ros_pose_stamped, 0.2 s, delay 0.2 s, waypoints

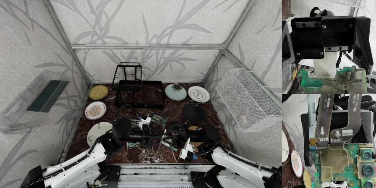R 156 -40 248, -5 99 10, 23 -8 97, 94. L 137 0 267, 4 -99 -10, 21 -9 97, 60. Camera -42 80 795, 64 4 -77, 6 -100 0
right_pose: {position: {x: 0.1563, y: -0.0395, z: 0.2482}, orientation: {x: -0.060, y: -0.668, z: -0.734, w: 0.104}}
right_gripper: {position: 0.0937}
left_pose: {position: {x: 0.1371, y: 0.0000, z: 0.2671}, orientation: {x: 0.737, y: 0.090, z: -0.054, w: 0.668}}
left_gripper: {position: 0.0597}

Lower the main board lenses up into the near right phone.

right_pose: {position: {x: 0.1582, y: -0.0287, z: 0.2604}, orientation: {x: -0.048, y: -0.662, z: -0.742, w: 0.093}}
right_gripper: {position: 0.0947}
left_pose: {position: {x: 0.1371, y: 0.0000, z: 0.2669}, orientation: {x: 0.735, y: 0.091, z: -0.055, w: 0.670}}
left_gripper: {position: 0.0527}
